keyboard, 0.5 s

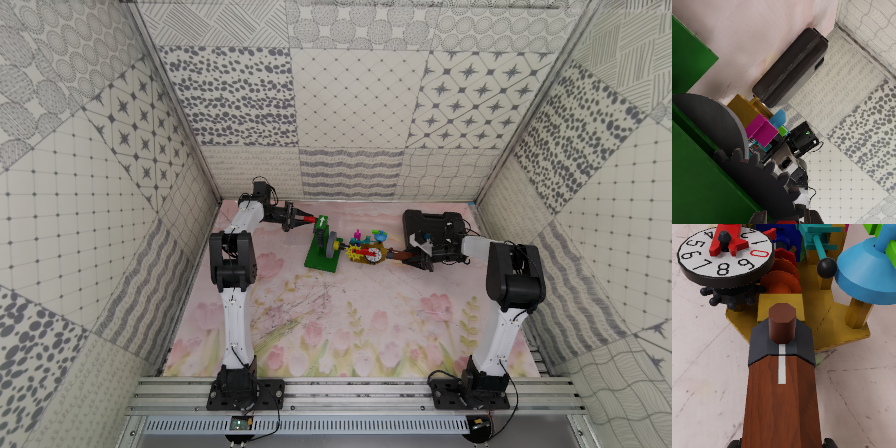R 264 819 525, -87 46 18, 20 0 98, 32. L -85 739 632, 93 34 15, 16 -73 67, 20. Camera 888, 1 77 64, 100 -2 0

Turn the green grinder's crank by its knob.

R> x32 L> d2 f24 s6 k3 x20
